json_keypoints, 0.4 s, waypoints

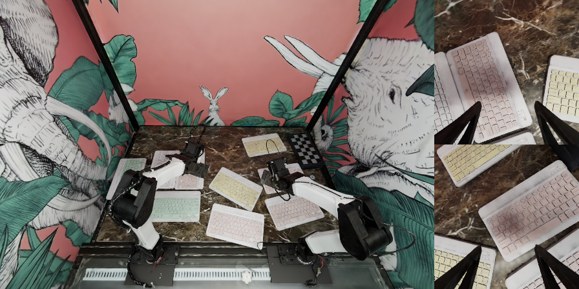R 307 -226 68, 52 -10 -85, -34 -94 -10, 85. L 371 153 72, 46 -13 -88, -35 -94 -4, 85. Camera -132 60 869, 64 -1 -77, 0 -100 1
{"right": {"points": [245.4, -214.4, 169.9, 325.2, -177.6, 72.9, 289.6, -275.4, 62.8]}, "left": {"points": [315.9, 169.5, 178.0, 352.2, 104.2, 70.5, 388.8, 202.7, 74.4]}}

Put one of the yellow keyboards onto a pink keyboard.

{"right": {"points": [237.0, -189.9, 176.9, 295.6, -143.7, 70.4, 253.0, -233.0, 55.2]}, "left": {"points": [334.1, 120.3, 180.0, 334.1, 54.9, 67.6, 377.4, 144.9, 59.9]}}
